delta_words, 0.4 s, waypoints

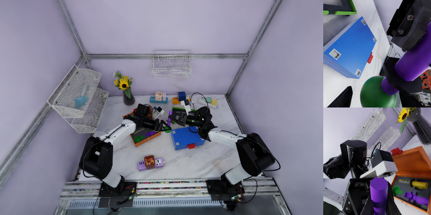R 56 625 455, -97 0 24, 17 71 69, 17. L 30 682 406, 91 42 -4, 37 -84 -41, 66. Camera 874, 0 77 64, 100 0 0

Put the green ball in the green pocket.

R right 0 tipaway 0 close 15 L left 1 near 1 close 36
